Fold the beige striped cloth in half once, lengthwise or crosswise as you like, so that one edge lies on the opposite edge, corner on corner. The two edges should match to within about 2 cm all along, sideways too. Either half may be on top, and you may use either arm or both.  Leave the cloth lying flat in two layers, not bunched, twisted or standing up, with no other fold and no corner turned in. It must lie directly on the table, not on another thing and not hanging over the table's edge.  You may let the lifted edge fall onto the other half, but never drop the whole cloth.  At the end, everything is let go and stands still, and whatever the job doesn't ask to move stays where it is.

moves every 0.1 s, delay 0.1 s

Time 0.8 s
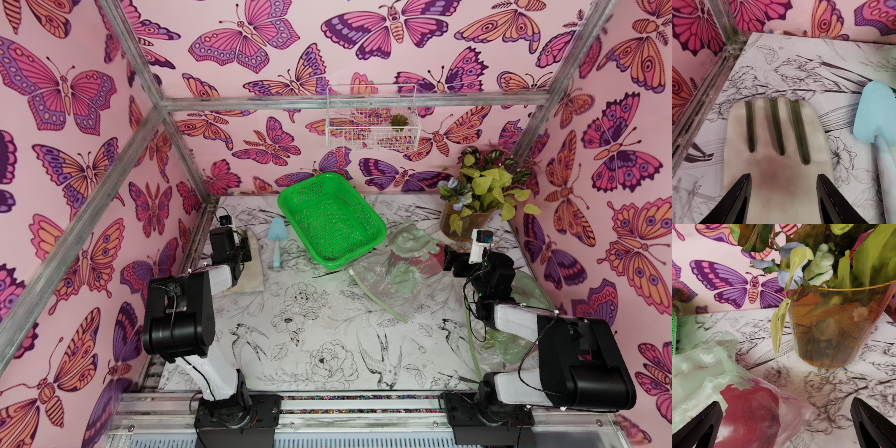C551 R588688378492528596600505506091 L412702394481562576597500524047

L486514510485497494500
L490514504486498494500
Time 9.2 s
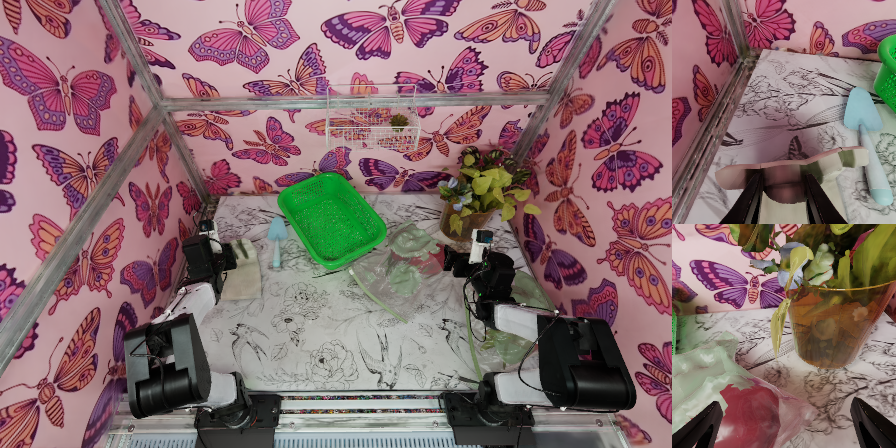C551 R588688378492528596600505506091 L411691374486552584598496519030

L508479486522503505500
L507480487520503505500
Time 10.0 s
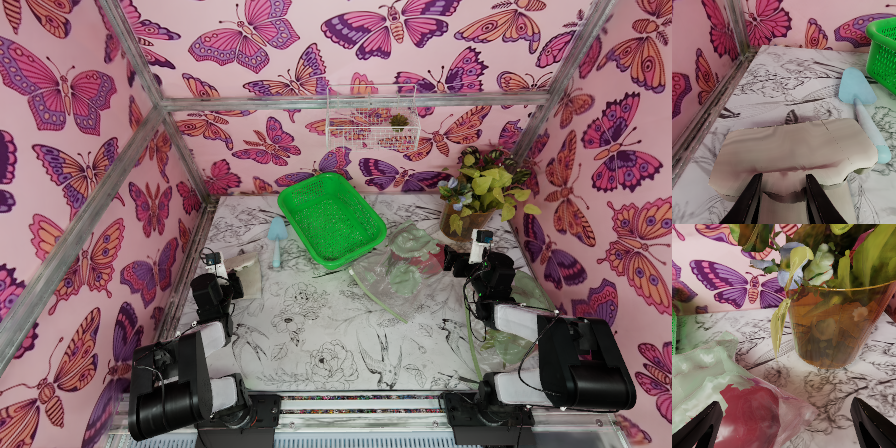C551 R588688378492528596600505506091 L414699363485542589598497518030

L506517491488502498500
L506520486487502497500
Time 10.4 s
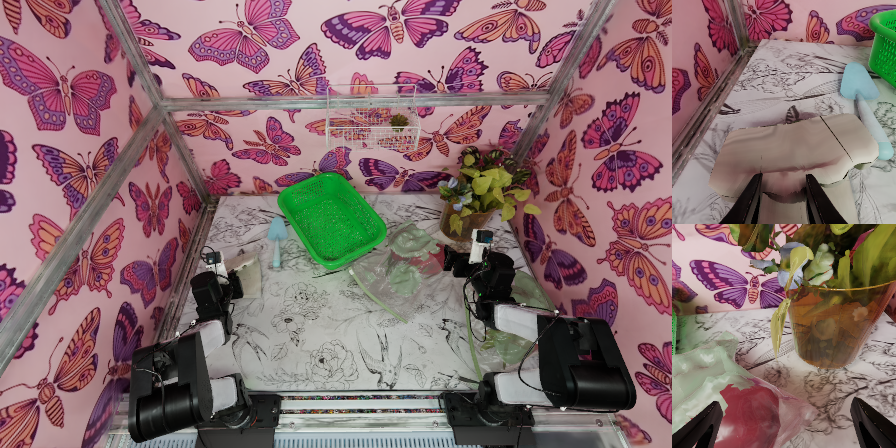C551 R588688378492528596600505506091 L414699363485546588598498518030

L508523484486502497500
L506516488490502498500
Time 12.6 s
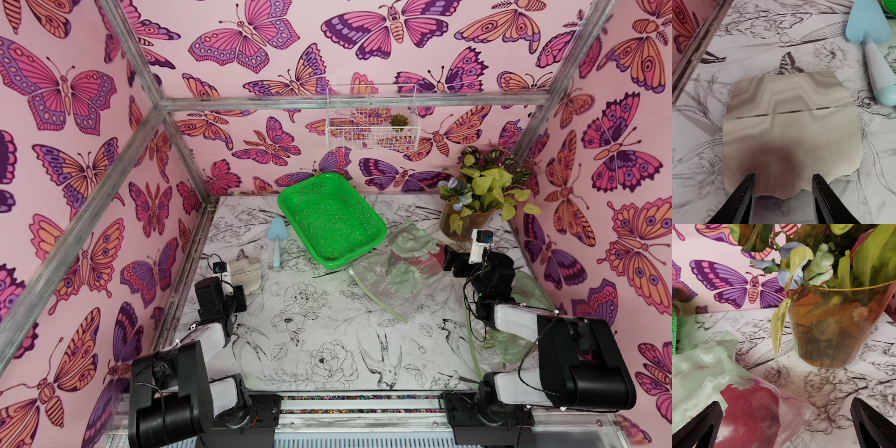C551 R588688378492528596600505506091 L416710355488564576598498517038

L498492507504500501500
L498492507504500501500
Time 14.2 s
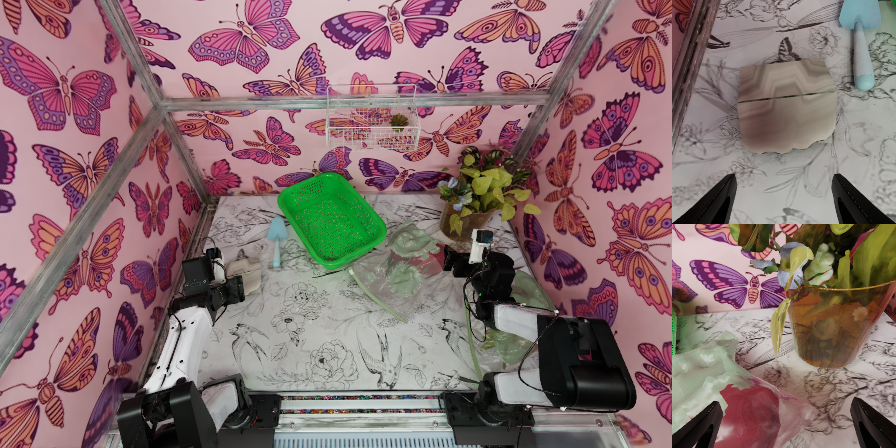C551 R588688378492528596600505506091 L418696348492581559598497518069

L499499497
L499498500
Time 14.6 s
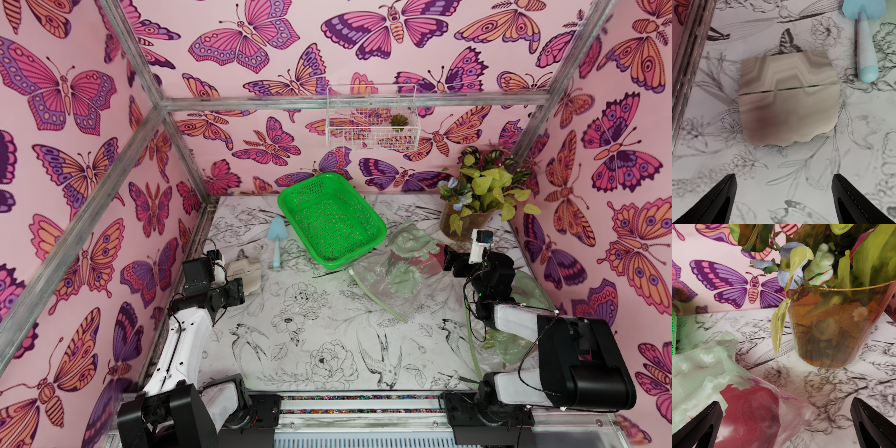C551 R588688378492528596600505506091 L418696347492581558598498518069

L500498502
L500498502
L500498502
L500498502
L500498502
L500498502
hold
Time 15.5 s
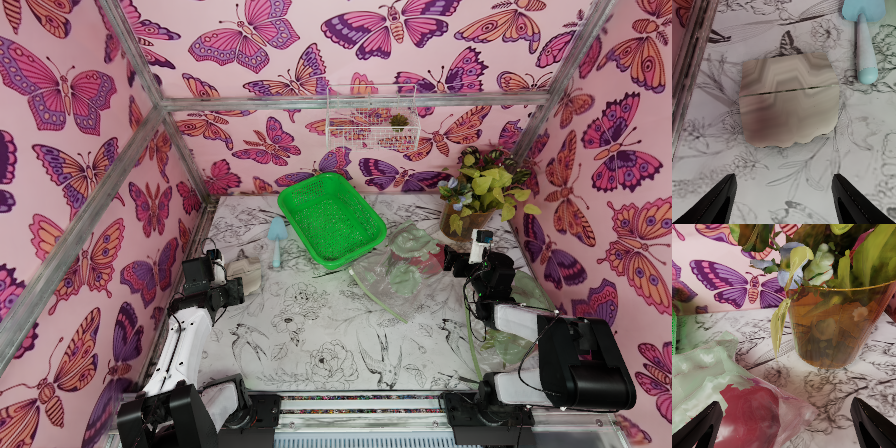C551 R588688378492528596600505506091 L418696348491581558598498518069

hold
hold
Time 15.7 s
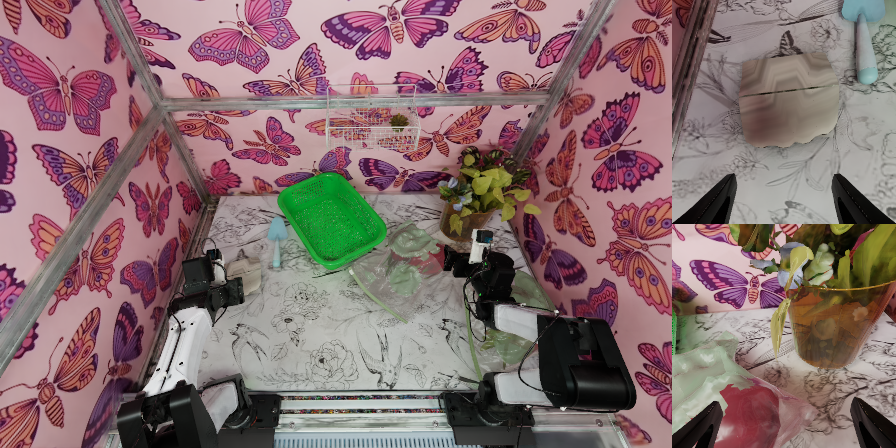C551 R588688378492528596600505506091 L418696348491581558598498518069

hold
hold
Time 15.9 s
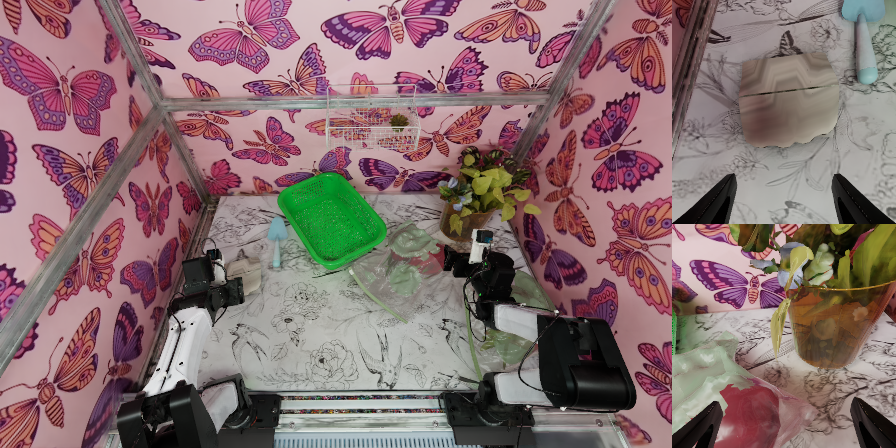C551 R588688378492528596600505506091 L418696348491581558598498518069

hold
hold
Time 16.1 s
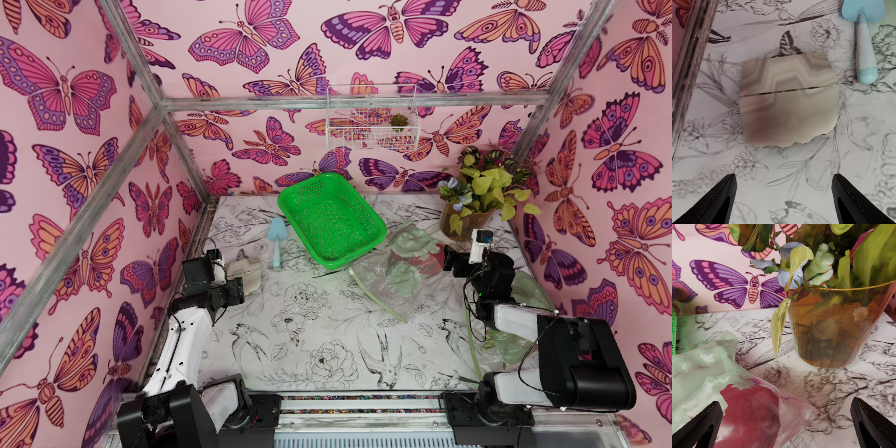C551 R588688378492528596600505506091 L418696348491581558598498518069

hold
hold
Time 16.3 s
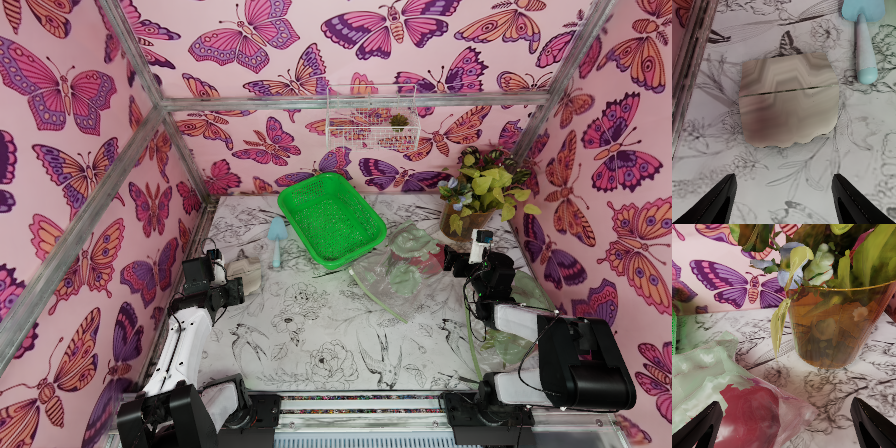C551 R588688378492528596600505506091 L418696348491581558598498518069

hold
hold
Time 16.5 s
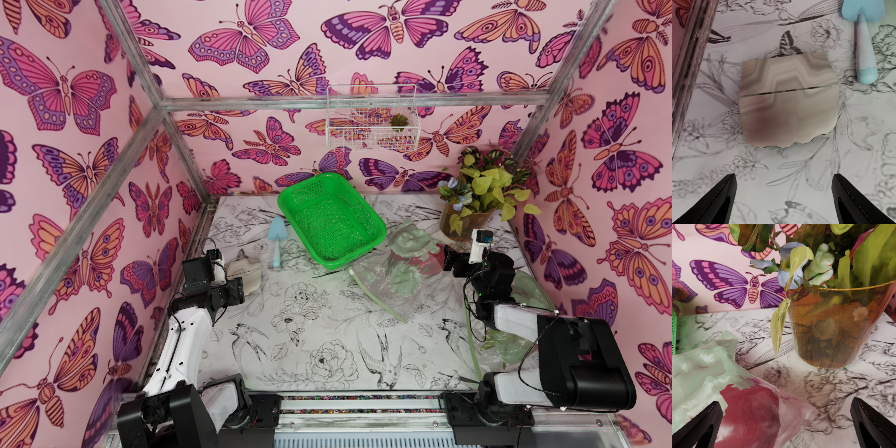C551 R588688378492528596600505506091 L418696348491581558598498518069

done
